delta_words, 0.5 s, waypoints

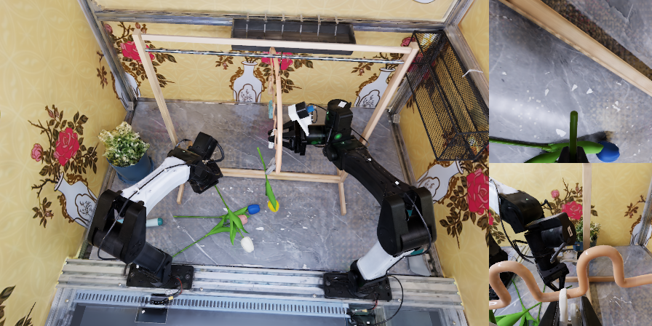R 85 667 511, -100 8 3, 4 6 100, 18. L -101 873 470, 23 94 24, 84 -31 44, 4. Camera 981, 1 85 53, 100 -1 0

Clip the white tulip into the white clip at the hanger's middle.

R left 5 down 8 away 1 tipnear 1 cw 3 tipleft 3 close 18 L right 35 up 69 away 28 tipaway 19 cw 18 tipright 12 close 4
